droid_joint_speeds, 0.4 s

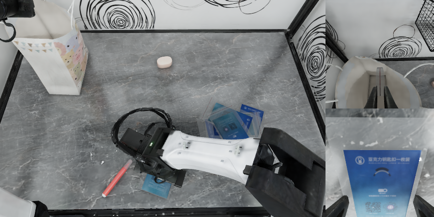R joints 63 111 70 -48 1 81, 156 -5 18, 1 -1 -100, -33 -94 0, 92. L joints 3 99 102 -33 4 2, 511 336 348, 87 0 -49, 0 -100 0, 10. Camera 3 1 721, 47 -1 -88, 0 -100 1

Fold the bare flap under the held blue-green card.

[0.00, 0.00, 0.00, 0.01, 0.00, 0.00, 0.00, 0.00, -0.01, -0.01, 0.01, -0.01, 0.00, 0.74]
